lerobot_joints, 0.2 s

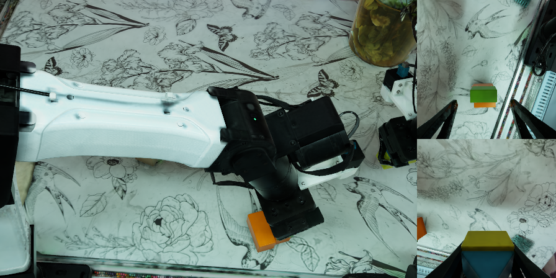R joints 4 69 50 -61 -2 -14, 221 -284 114, 19 6 -98, 30 -95 0, 59. L joints -74 103 79 -42 -1 -3, 124 -103 116, 13 -39 -91, -94 -33 0, 84. Camera -158 12 701, 55 3 -83, 6 -100 1
{"right_j1.pos": 3.6, "right_j2.pos": 68.9, "right_j3.pos": 50.4, "right_j4.pos": -60.5, "right_j5.pos": -2.3, "right_j6.pos": -14.4, "right_grip.pos": 62, "left_j1.pos": -73.9, "left_j2.pos": 103.5, "left_j3.pos": 79.1, "left_j4.pos": -42.0, "left_j5.pos": -1.2, "left_j6.pos": -2.6, "left_grip.pos": 88}

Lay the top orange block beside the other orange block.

{"right_j1.pos": 3.6, "right_j2.pos": 68.9, "right_j3.pos": 50.4, "right_j4.pos": -60.5, "right_j5.pos": -2.3, "right_j6.pos": -14.4, "right_grip.pos": 20, "left_j1.pos": -73.5, "left_j2.pos": 108.2, "left_j3.pos": 85.0, "left_j4.pos": -53.3, "left_j5.pos": -0.4, "left_j6.pos": -1.9, "left_grip.pos": 98}
